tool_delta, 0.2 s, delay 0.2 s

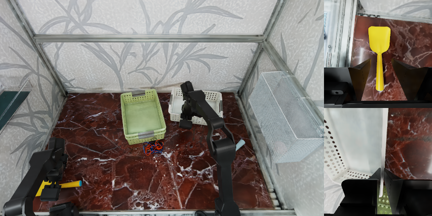R 125 811 618, -7 95 31, -17 30 -94, 3. L -457 823 268, -37 93 -3, -10 -1 99, 49. Camera 887, 0 77 64, 100 0 0

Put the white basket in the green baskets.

R520502497497493479497 L500500500500500500499
